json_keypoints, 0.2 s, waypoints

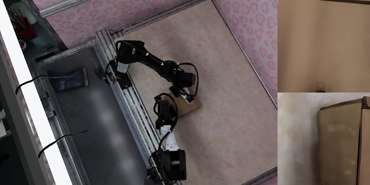R 172 -23 22, 47 28 -84, 87 0 49, 0. L 269 16 63, 17 -49 -86, -98 -17 -10, 0. Camera -79 -133 1386, 9 20 -98, 91 -42 0
{"right": {"points": [115.9, -56.5, 122.5, 163.7, -23.4, 17.1, 181.1, -23.3, 26.9]}, "left": {"points": [248.3, 74.4, 165.9, 259.0, 14.4, 62.0, 278.6, 17.8, 64.0]}}

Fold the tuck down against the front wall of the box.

{"right": {"points": [97.5, -63.3, 129.7, 146.0, -30.1, 24.6, 163.4, -30.3, 34.5]}, "left": {"points": [244.5, 77.4, 159.7, 250.4, 21.6, 53.2, 270.0, 24.9, 54.4]}}
